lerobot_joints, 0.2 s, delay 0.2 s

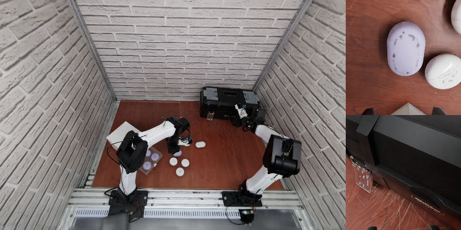R joints -16 98 61 -1 -36 -24, 468 -338 139, 76 38 -52, 44 -90 -1, 43. L joints -42 109 86 -70 -2 38, 254 76 78, -3 5 -100, -99 -17 2, 50. Camera -121 81 877, 63 -1 -78, 0 -100 2
{"right_j1.pos": -15.7, "right_j2.pos": 98.4, "right_j3.pos": 61.2, "right_j4.pos": -0.8, "right_j5.pos": -36.3, "right_j6.pos": -24.0, "right_grip.pos": 49, "left_j1.pos": -41.9, "left_j2.pos": 108.7, "left_j3.pos": 85.5, "left_j4.pos": -69.8, "left_j5.pos": -1.6, "left_j6.pos": 37.8, "left_grip.pos": 57}

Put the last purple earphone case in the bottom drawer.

{"right_j1.pos": -15.7, "right_j2.pos": 98.4, "right_j3.pos": 61.2, "right_j4.pos": -0.8, "right_j5.pos": -36.3, "right_j6.pos": -24.0, "right_grip.pos": 50, "left_j1.pos": -44.7, "left_j2.pos": 111.8, "left_j3.pos": 89.1, "left_j4.pos": -68.0, "left_j5.pos": -0.7, "left_j6.pos": 28.4, "left_grip.pos": 56}
